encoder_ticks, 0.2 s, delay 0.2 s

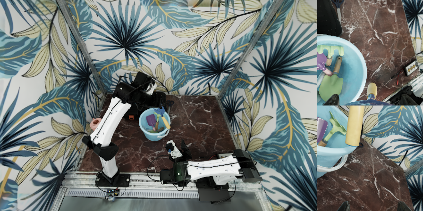R joints 93 86 61 -82 78 68, 157 -79 230, 97 -2 -22, 13 -78 62, 52. L joints -33 104 135 -82 17 -26, 324 46 368, 34 -55 -76, -29 -83 47, 69. Camera -97 47 886, 62 -1 -78, 1 -100 3
3103,3031,2739,1119,2937,2823,52,1676,3229,3585,1110,2242,1751,69

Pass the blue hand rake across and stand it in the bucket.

3103,3032,2737,1122,2936,2816,52,1636,3258,3565,1140,2118,1954,27
